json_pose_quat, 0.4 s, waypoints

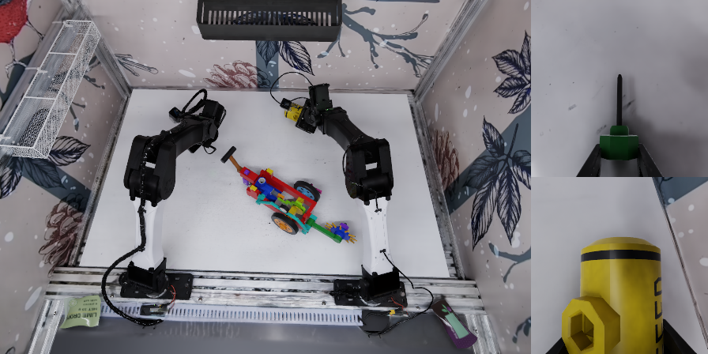R 599 -127 37, 63 24 -74, 76 -38 52, 60. L 496 286 26, 39 58 -71, 82 -57 -1, 29. Camera -100 -22 908, 45 3 -89, 4 -100 -1
{"right": {"position": [0.599, -0.127, 0.037], "rotation": [0.094, 0.755, 0.548, 0.347], "gripper": 0.060}, "left": {"position": [0.496, 0.286, 0.026], "rotation": [0.181, -0.821, -0.428, -0.332], "gripper": 0.029}}

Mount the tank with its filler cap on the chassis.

{"right": {"position": [0.560, -0.090, 0.106], "rotation": [0.035, 0.805, 0.471, 0.357], "gripper": 0.019}, "left": {"position": [0.495, 0.293, 0.088], "rotation": [0.088, -0.822, -0.487, -0.283], "gripper": 0.000}}
